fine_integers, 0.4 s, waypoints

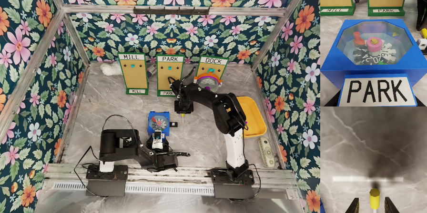R 344 -72 30, 8 -1 -100, 1 -100 1, 32. L 183 61 34, 93 -2 -37, -3 -100 -1, 66. Camera -187 37 990, 51 2 -86, 3 -100 0
34434,-7234,3016,31304,184,1300,3239,18263,6108,3405,25994,-454,17599,6634

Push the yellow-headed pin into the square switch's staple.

34448,-7595,1512,31300,49,1305,3208,18264,6105,3409,25983,-465,17599,2549
